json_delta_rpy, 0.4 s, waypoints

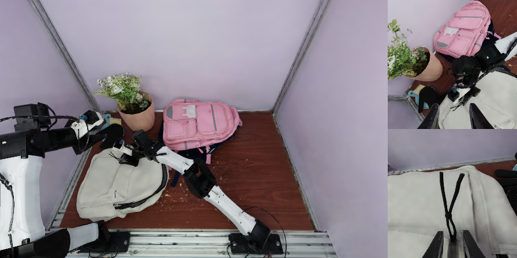R 348 305 75, -5 88 -47, 99 1 -10, 21. L 279 270 381, 66 -47 -59, -74 -55 -39, 34. Camera -120 -71 876, 64 2 -77, 1 -100 -1

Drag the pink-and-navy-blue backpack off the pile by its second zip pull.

{"right": {"position": {"x": 0.5, "y": -3.3, "z": 23.4}, "rotation": {"roll": 1.5, "pitch": -1.0, "yaw": -0.1}, "grip": 0.25}, "left": {"position": {"x": -0.8, "y": -0.7, "z": 2.5}, "rotation": {"roll": 0.1, "pitch": -0.7, "yaw": 0.0}, "grip": 0.37}}
